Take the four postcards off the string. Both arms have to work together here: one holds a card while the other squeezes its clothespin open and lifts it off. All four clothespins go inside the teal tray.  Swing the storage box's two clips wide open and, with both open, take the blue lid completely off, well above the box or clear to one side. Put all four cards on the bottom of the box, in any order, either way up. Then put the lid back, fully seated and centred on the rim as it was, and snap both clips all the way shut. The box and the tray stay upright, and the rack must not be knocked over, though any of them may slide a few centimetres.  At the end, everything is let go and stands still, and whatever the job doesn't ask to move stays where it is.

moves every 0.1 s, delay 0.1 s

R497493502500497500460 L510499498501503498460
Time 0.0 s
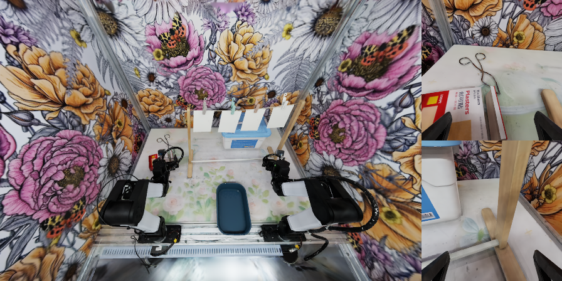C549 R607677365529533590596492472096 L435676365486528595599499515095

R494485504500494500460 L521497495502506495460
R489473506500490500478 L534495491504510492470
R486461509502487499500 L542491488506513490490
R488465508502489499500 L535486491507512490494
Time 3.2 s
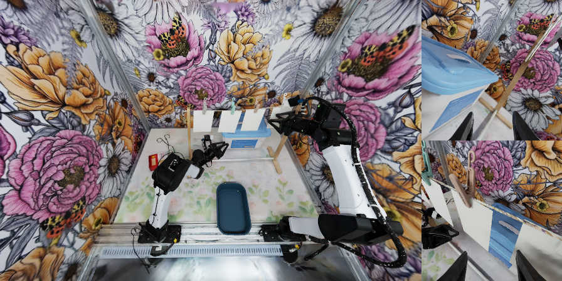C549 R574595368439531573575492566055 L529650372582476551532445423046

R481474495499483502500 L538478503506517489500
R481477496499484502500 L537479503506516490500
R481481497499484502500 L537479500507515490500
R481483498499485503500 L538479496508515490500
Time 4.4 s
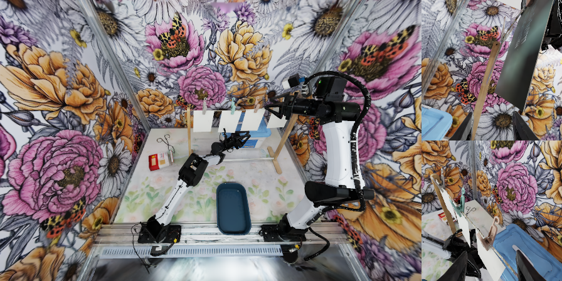C549 R563579371421526555555492583055 L559632374581443509489469406046

R491502500499497501500 L508499500506502494500
R492501501 L505499499505502494500
R492502502 L502499500505502494500
R492502503 L499497500505501493500
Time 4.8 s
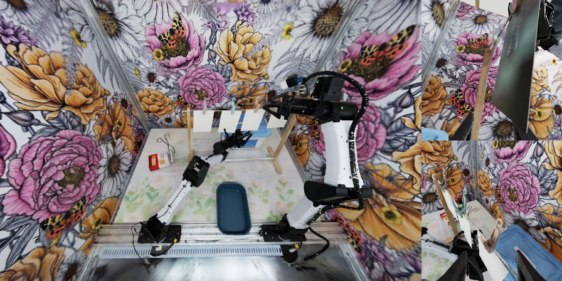C549 R561579371420527554553492584055 L560629374576435501485480403046

R493502504 L498499500504501493500
R494502504 L496501501502501494500
R495502504 L497502502500501495500
R496502504 L499505505497500497500
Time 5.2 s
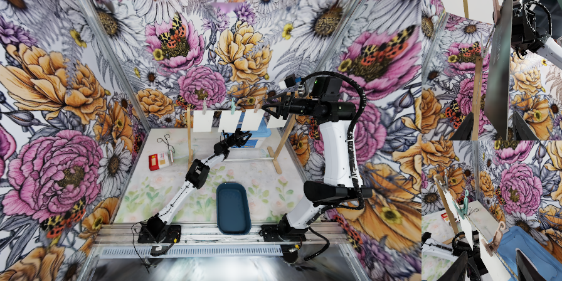C549 R560579371419526553552492585055 L559626373570429494482491402046

R497502504 L501506506496500499500
R497502504 L501506507496500500500
R497502504 L501506507496500500500
R498502503 L502506507496500500500
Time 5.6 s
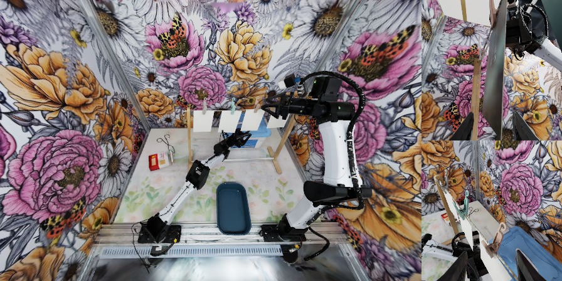C549 R559579371419526552552492585055 L559626372569428493482492402046

R499502503 L503506507496500501500
R500501502 L502505506496500501500
L502502504
L501501502
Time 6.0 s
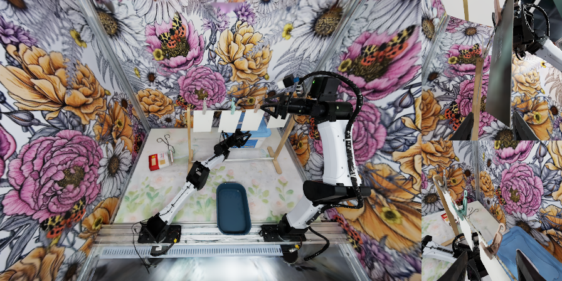C549 R559580372419526552552493585055 L559627373569428495482490402046

hold
L500498500
L500498499
L499498499
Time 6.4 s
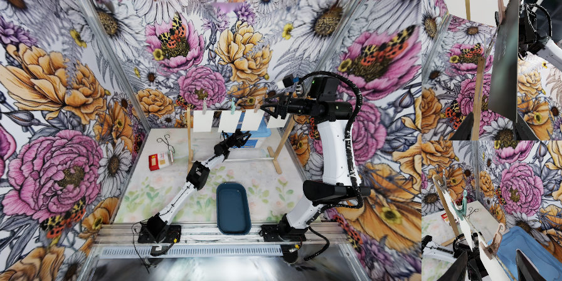C549 R559580372419526552552493585055 L559628374569428496482488402046

L499498499
L499496499
L499493497
L499493497
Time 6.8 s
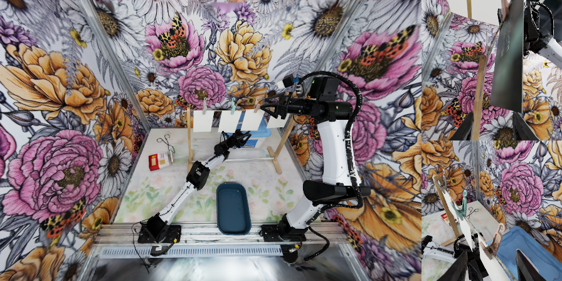C549 R559580372419526552552493585055 L560629374570429497482487403046

L499493498
L498494498
L498494498
L499494498
L499494498
L499494498
L499494498
L499494498
L499495498
L499496498
L499496499
